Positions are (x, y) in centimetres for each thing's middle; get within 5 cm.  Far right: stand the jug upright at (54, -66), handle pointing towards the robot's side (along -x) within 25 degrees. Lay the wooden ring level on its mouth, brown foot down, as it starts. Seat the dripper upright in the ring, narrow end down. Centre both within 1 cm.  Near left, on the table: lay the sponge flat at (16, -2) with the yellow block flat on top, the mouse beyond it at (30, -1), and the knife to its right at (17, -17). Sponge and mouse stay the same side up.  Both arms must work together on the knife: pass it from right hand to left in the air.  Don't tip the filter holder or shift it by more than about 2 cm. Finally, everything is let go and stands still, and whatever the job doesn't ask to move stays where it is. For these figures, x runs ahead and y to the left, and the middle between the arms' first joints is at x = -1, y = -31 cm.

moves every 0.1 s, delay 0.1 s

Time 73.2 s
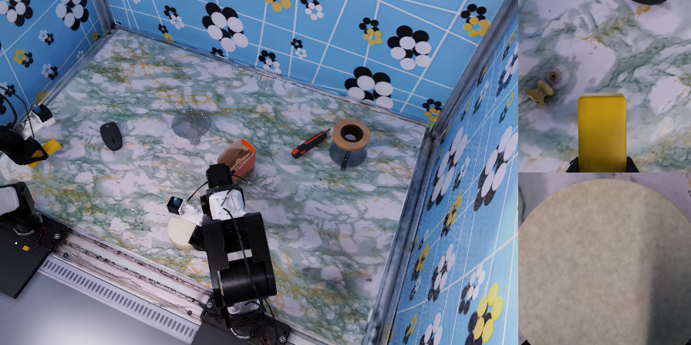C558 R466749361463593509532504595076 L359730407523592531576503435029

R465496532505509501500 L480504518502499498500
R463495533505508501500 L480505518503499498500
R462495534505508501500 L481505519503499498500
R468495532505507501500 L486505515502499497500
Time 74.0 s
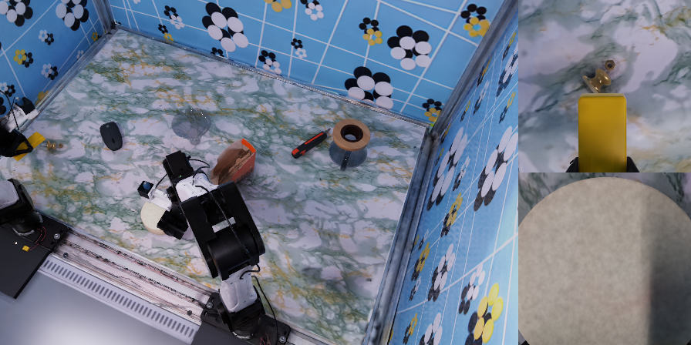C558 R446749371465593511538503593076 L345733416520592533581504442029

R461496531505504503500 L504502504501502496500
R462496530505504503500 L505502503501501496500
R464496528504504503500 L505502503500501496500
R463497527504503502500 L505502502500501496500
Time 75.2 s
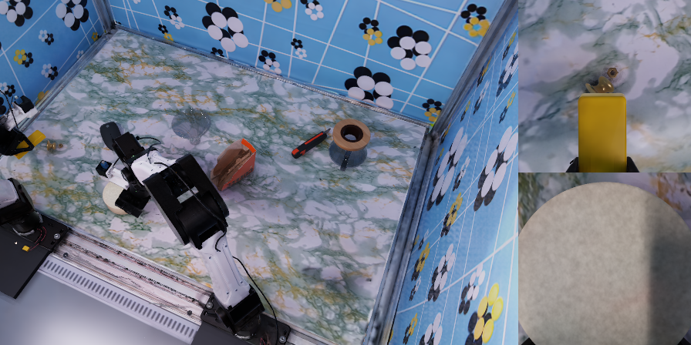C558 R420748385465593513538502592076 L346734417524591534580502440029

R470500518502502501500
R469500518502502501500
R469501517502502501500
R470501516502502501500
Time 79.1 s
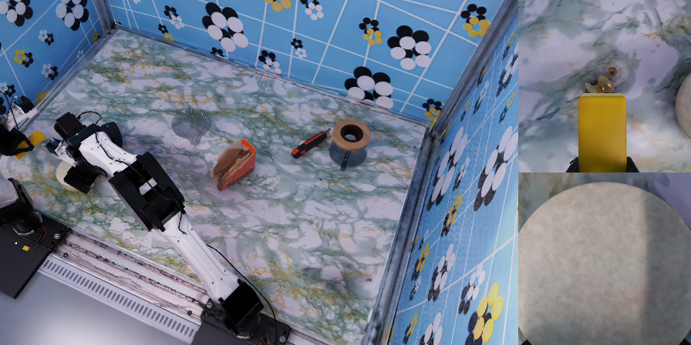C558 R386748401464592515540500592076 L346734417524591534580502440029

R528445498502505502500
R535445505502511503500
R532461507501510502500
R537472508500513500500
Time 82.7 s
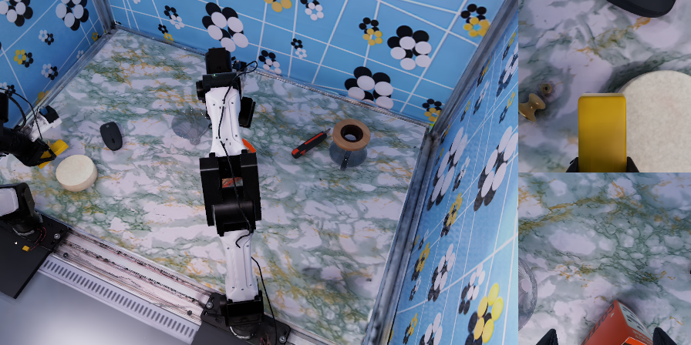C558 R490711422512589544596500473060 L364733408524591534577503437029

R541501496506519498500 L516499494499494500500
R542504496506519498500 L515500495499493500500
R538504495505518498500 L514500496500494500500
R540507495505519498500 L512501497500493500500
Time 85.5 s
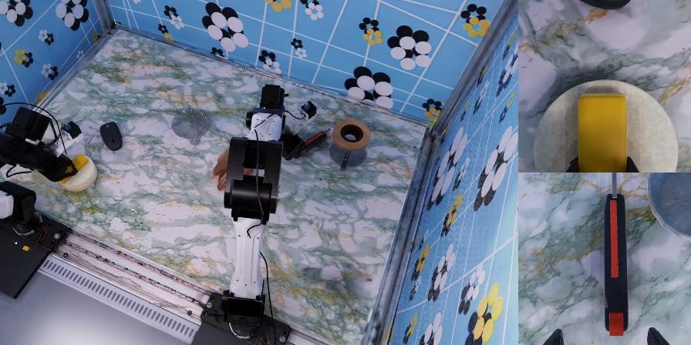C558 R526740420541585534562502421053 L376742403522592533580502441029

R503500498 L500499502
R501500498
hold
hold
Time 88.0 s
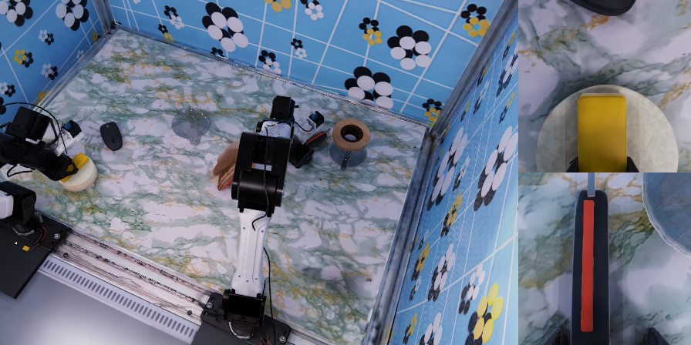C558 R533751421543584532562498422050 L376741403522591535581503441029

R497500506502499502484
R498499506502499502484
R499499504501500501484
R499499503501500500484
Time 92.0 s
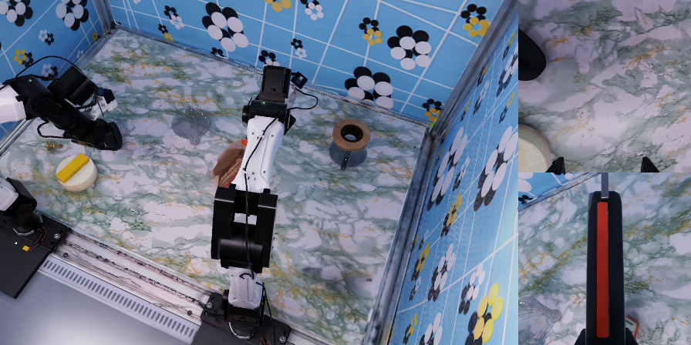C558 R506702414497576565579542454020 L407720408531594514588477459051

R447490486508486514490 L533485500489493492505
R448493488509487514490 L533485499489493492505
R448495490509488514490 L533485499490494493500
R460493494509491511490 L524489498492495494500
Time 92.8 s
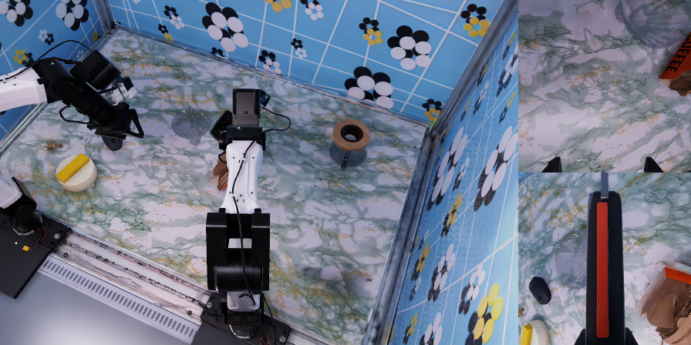C558 R481707405468571563576559472020 L424713411541591505589461475056

R463497496510491513490 L525489498492496494500
R461498496512490514490 L527487499492496493500
R457503492511488515490 L531485499492496492500
R464499494510490512490 L525488499493497494500
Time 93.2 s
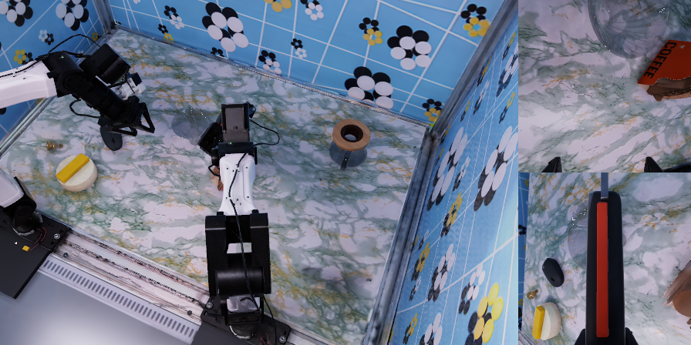C558 R469715401455566560570568479020 L433709412546589502588455482056

R468495497511491512490 L522490499494497494500
R471494499511492511490 L520491499494497494500
R472498497510492511490 L520491499495498494500
R474498497508492510490 L520491499496499494500
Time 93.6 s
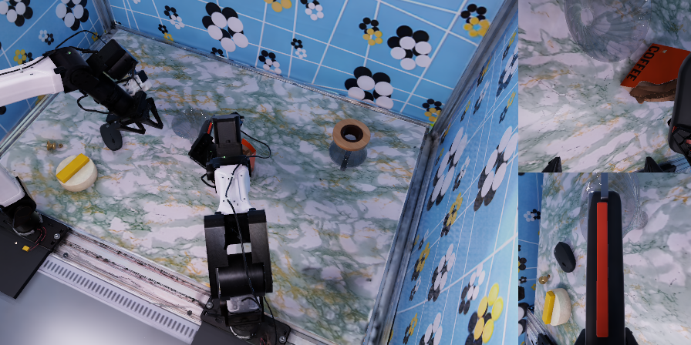C558 R462718400447560560566573484020 L437707412548588499587452487056

R478498498508493509490 L518491500497499495500
R482497500507494507490 L515492499497500495500
R484499498506495506490 L515492500497500495500
R485500498505495506490 L514493499497500495500
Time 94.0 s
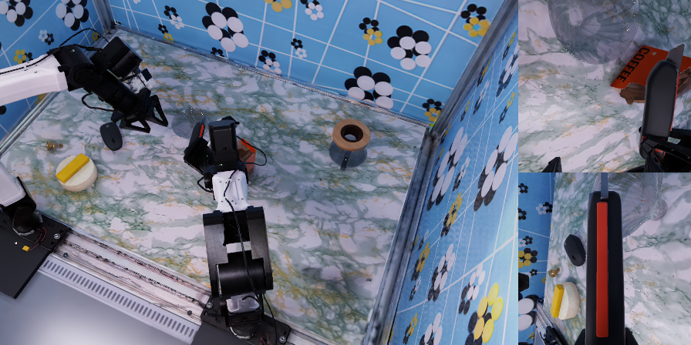C558 R458719400442555560562578489020 L440706413550586498586450490056

R485501497505495506490 L516493500497500495500
R485502497504495506490 L516493499498500495500
R485502496504495506490 L516492500498500495500
R486500496504495505490 L514493499498500496500
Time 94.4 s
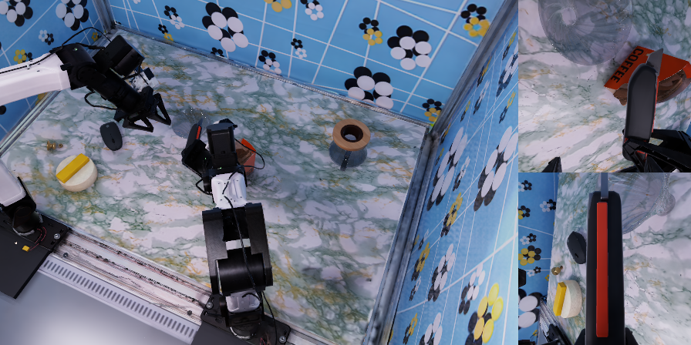C558 R456721399439553559560579490020 L442705413552586498585448492056

R488498497504495504490 L512494500498500496500
R490497497504496504490 L510495499499501496500
R491496497504496503490 L509496499499501497500
R492497497504496503490 L509496499499501497500
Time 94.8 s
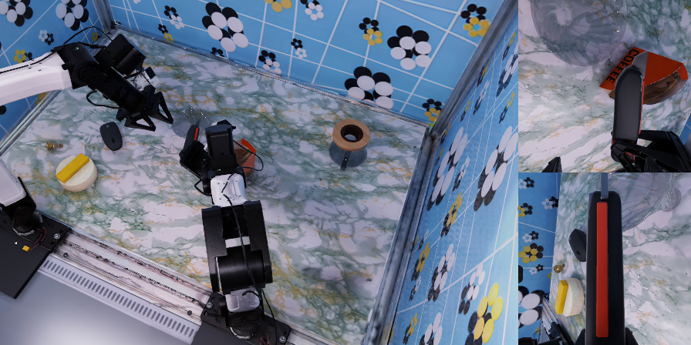C558 R455721399438552559559580491020 L443705413553585498585447494056

R492497497504496503490 L508496499499501497500
R492497497504496503490 L507496499499501497500
R493497498503497502490 L505497499
R495497499503498502490 L503498499
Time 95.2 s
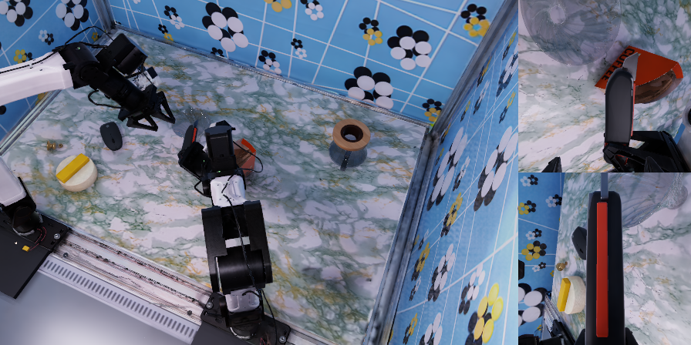C558 R454721398436551558558581494020 L445704413554584496584446494056

R498497500
hold
hold
hold
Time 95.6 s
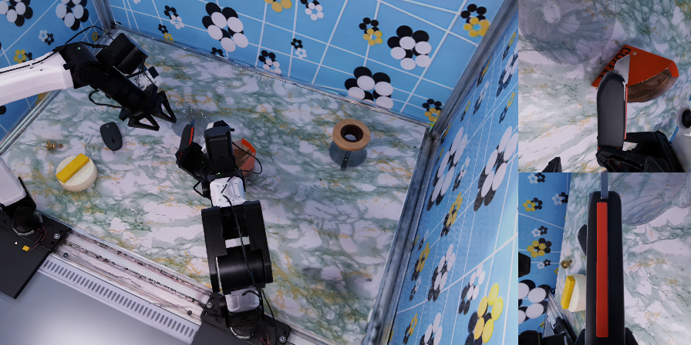C558 R453721398434548558557582496020 L445703413555583496583445494056

hold
hold
L507506500
L514511499
L518516499
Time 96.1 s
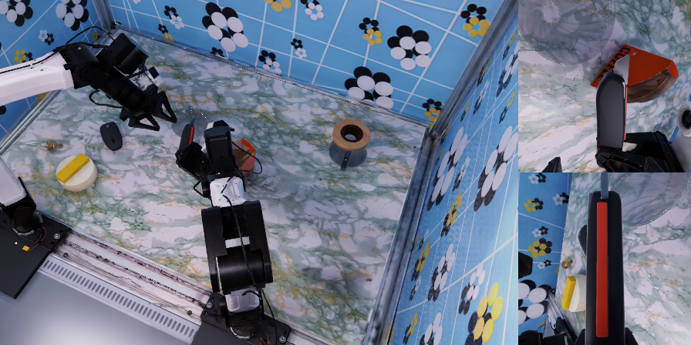C558 R453721398434548558557582497020 L446704412555583496583445494056

L519517500
L515517503
L512517504
L506514505
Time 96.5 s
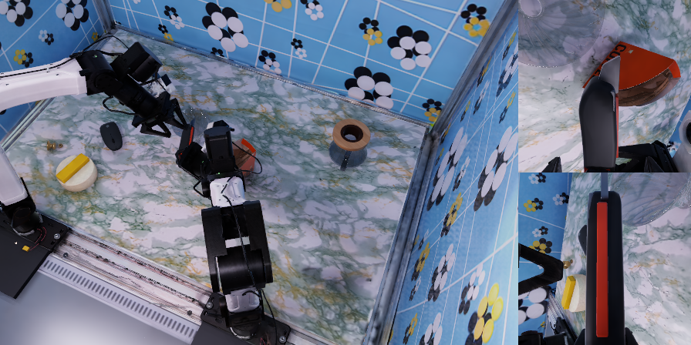C558 R453721398434548558557582497020 L453709411556583494582443493056

L504516504502498502500
L502518503501498503500
L502520502501499503500
L500519501501499504500
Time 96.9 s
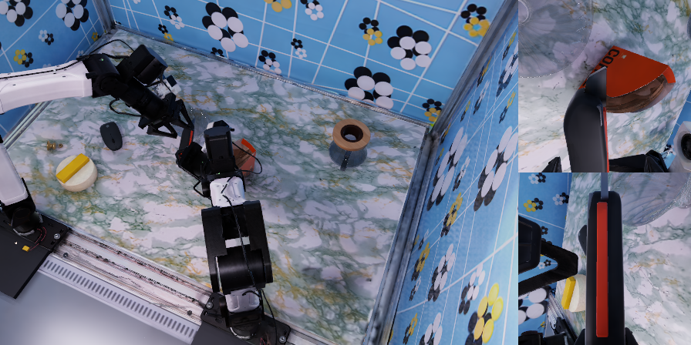C558 R453721398434548558557582497020 L456710412557582495581442492056

L499518502501498504500
L499517502501498503500
L499518502501498503500
L499519502501498503500
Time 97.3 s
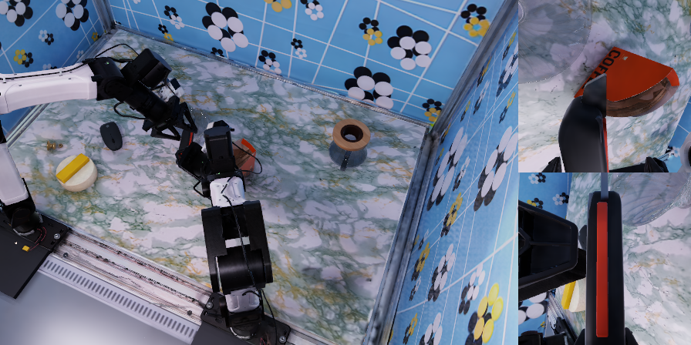C558 R453721398434548558557582497020 L457712411557582495581443492056

L498517501501498504500
L497515502501498504500
L495512502501498503500
L495511502501498503500
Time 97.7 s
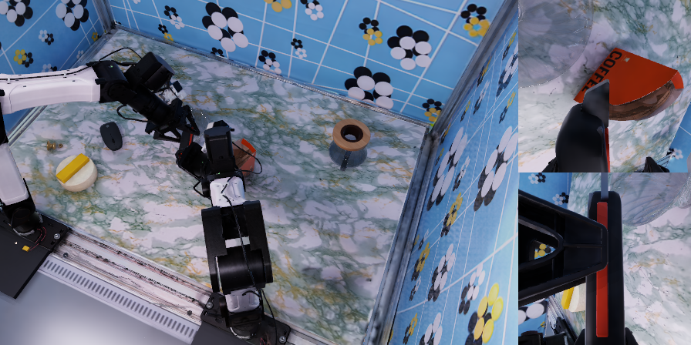C558 R453721398434548558557582496020 L459714411557582495582443493056

L494511502501499503492
L494511502501499504492
L494509502501499503484
L496506501501499502484
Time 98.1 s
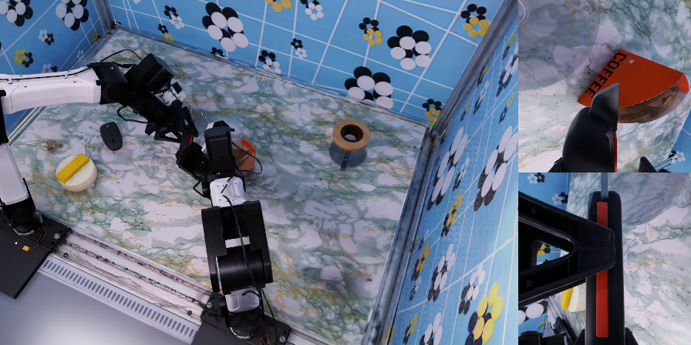C558 R453721398434548558557582496020 L458716412556583496583444493043

L497504501500500501484
L500500501500500500484
L500498501500500500484
L501498500500500500484
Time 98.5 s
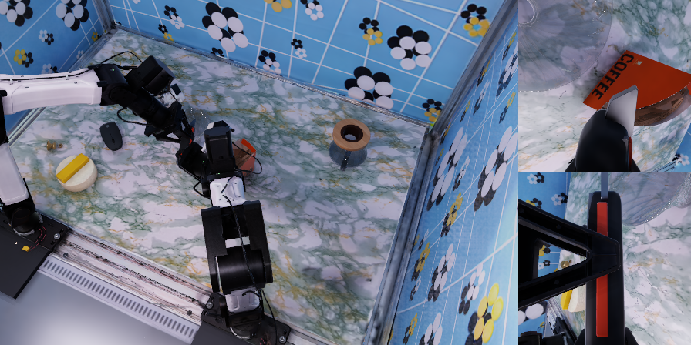C558 R453721398435548558557582496020 L457717412555584496583445493031

L501498501500500500492
L500498501500500500492
L501498501500500500492
hold
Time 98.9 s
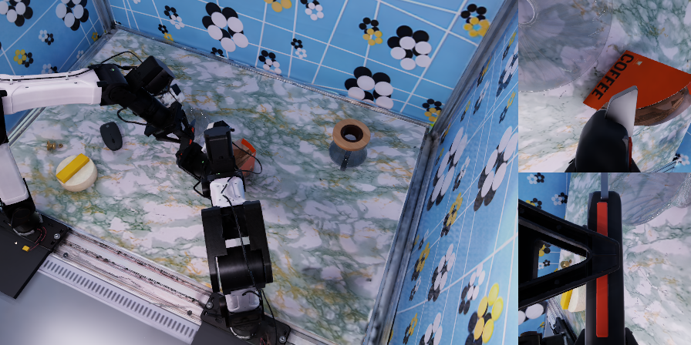C558 R453721398435548558557582496020 L457717412554584496583445493030

L501498500
hold
hold
hold
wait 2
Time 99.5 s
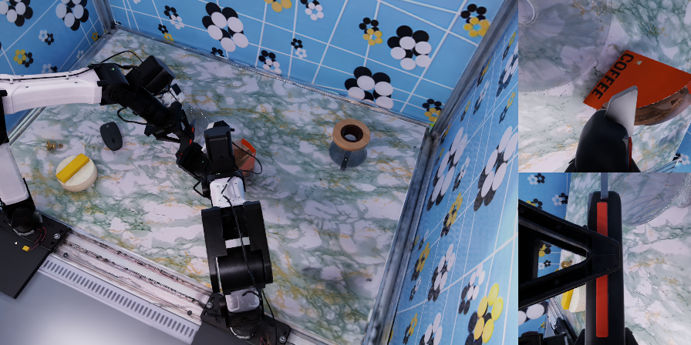C558 R453721398435548558557582496020 L457717412554584496584446493030

R499500500500500499536
R500500500500500499536
R500501501500500499524
L500498500
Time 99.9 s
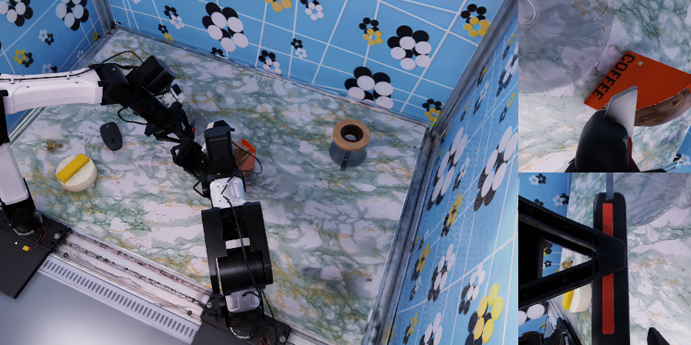C558 R453720398435548558557582496054 L457717412554584496584446493030

R500502501 L500498500
R500502501 L500498499
R500502501 L500498499
R506494495500500500500 L500498500
R512485489502500500500 L500498500
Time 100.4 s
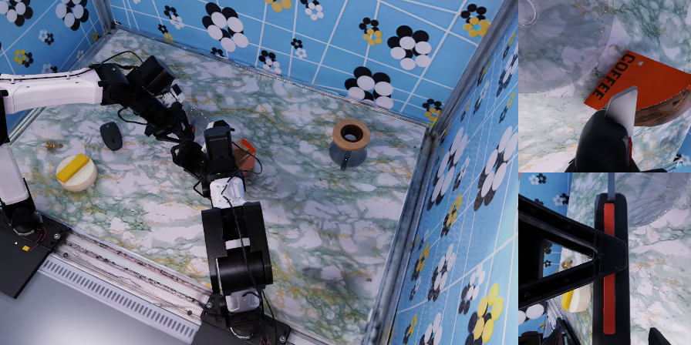C558 R453720398435548558557582496055 L457718412554584496584446493030

R518482483501500500500 L500498500
R522484479 L501498499
R520496477496499500500 L500498500
R516505477493498500500
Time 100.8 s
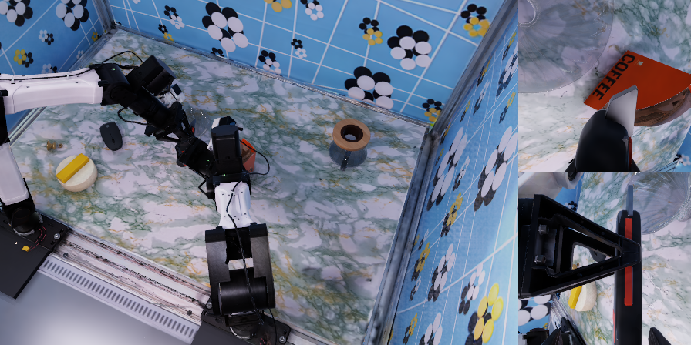C558 R458712396436545562558582500055 L457718412554584496584446493030

R508509482493497501500 L491503497501502502490
R503509486495497501500 L483508492501504506490
R499508490496497501500 L471515488502507511490
R499507492497498501500 L459522483502509515490
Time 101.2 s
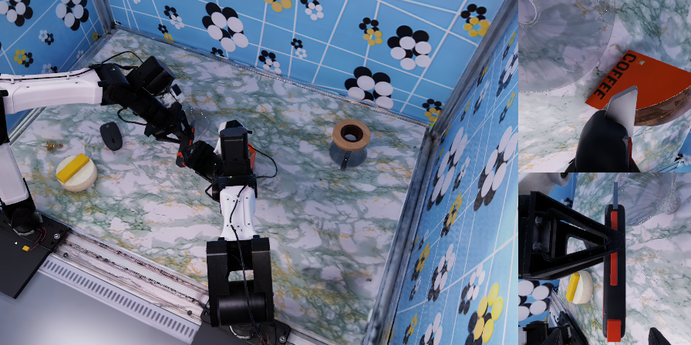C558 R461713392436548560558581498055 L456718411553585495585447492030

R500505494497498502500 L460521485502509515490
R500504494498499502500 L458522484502509516490
R500504495 L457523484503510517490
R500503496 L457523483503510516490
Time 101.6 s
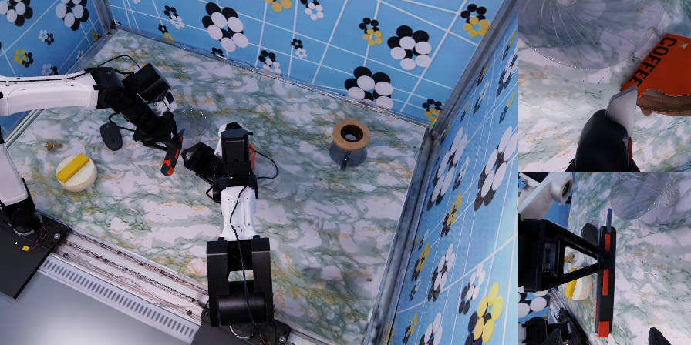C558 R461714391435548558558581497055 L447723408542591494589458485030

R500500499 L454524483503510517490
L453524482504511518490
L456523483503510517490
L454524482504511518490
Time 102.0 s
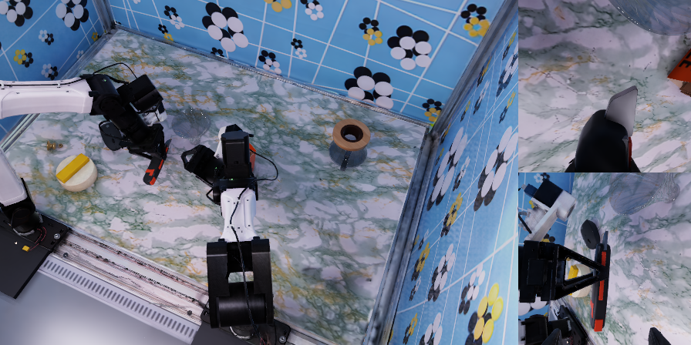C558 R461714390434548558557582497055 L436729404529595494593470477030

L452525482504511519490
L454524483504510519490
L453524483504510519490
L455523485504510518490
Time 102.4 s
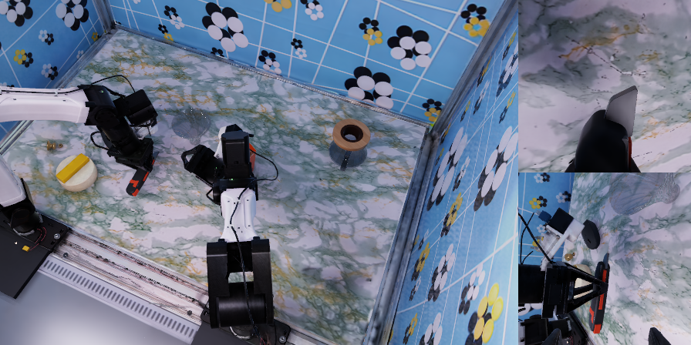C558 R461714390434548558557582497055 L427736399516599495593484468030

L458521487504509517490
L465520490503507514490
L471520492503506512490
L475519493502505510490
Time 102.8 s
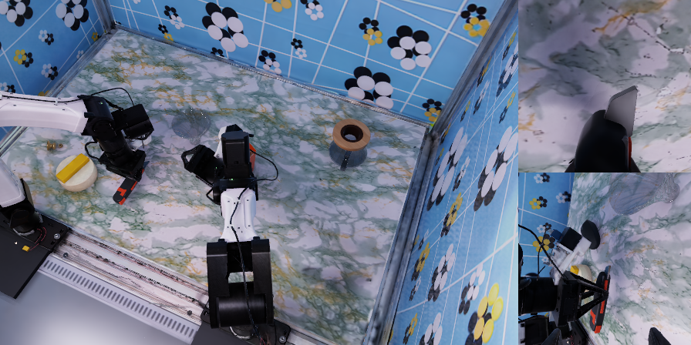C558 R461714390434548558557582496055 L419741396505600498592495462030

L480517495501504508490
L484516497501503506490
L485516497501502506490
L485516496500502506490
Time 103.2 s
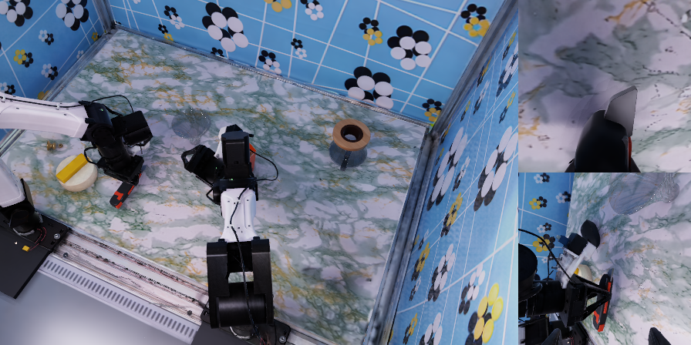C558 R461714390434548558557582496055 L417745395503600500592497460030

L485516496500502507490
L485517496499502507490
L484517495499502508490
L483516494498502508490
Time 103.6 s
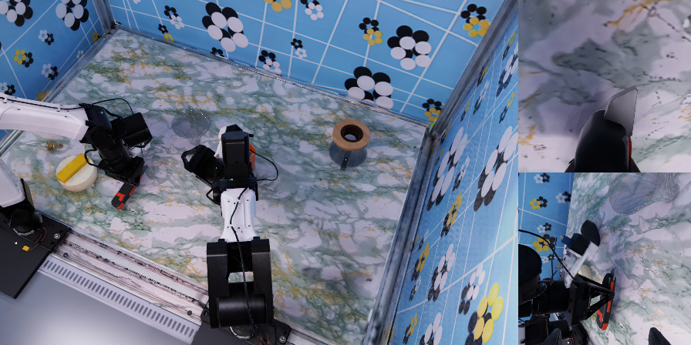C558 R461714390434548558557582496055 L417747396504600501592496460030

L483514494498502508490
L483512494498502508490
L483512494498502508490
L482512494498502509490
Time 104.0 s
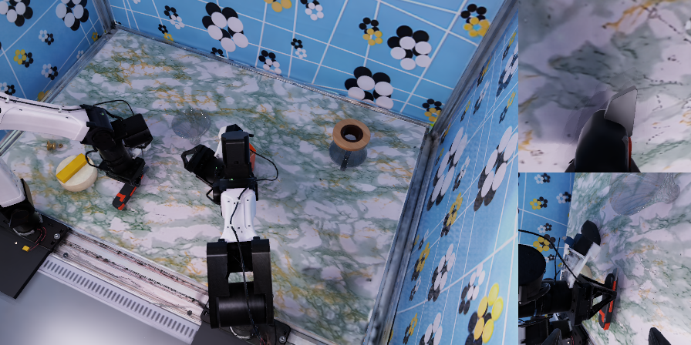C558 R461714390434548558557582497055 L417747396505600501592496460030

L482512494498502509490
L484510494498502508490
L488506496499501506490
L492502497500501504490
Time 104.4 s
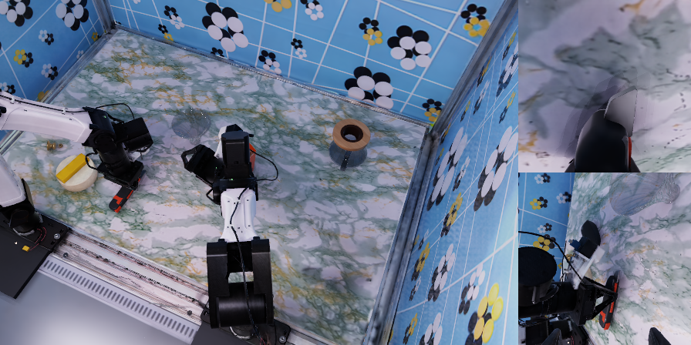C558 R461714390434548558557582497055 L414750395500600500591500459030

L496500499
L497500499
hold
hold
